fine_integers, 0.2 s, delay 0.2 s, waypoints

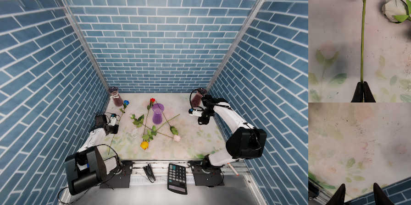R 291 -321 146, 2 -2 -100, 87 -50 3, 43. L 274 374 67, 48 -8 -88, -13 -99 2, 4. Camera -57 61 803, 64 -1 -77, -1 -100 1
29144,-32087,14563,26919,15586,58,4297,27383,37373,6710,29903,-1865,7696,368

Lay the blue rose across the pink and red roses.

28906,-32341,15172,27222,15714,50,4404,27333,37423,6739,29922,-2001,7799,92
